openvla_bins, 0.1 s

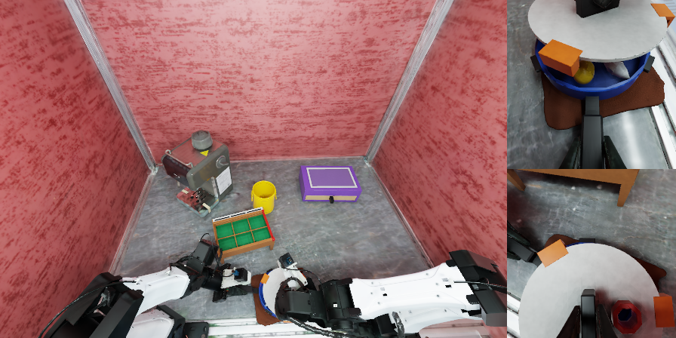R 99 361 652, -29 22 93, 87 -35 35, 12. L -34 391 704, 80 46 39, -7 71 -70, 18. Camera 803, -2 -70 -71

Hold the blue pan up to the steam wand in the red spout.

128 128 127 128 128 128 0 128 128 128 128 128 128 0
